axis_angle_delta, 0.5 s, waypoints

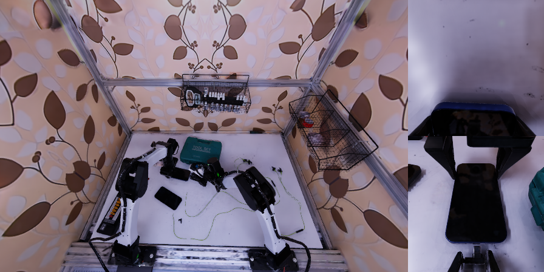R 384 68 21, 21 84 -49, 97 -24 1, 18. L 419 209 13, 1 6 -100, 98 -20 0, 71. Camera -58 -25 896, 65 3 -76, 3 -100 -2

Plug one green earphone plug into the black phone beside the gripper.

right position: 0.0 -0.1 -0.5; rotation: -0.89 0.43 -0.17 1.0; gripper: 0.0
left position: 0.1 0.2 0.1; rotation: 0.82 -0.45 0.35 0.9; gripper: 3.0
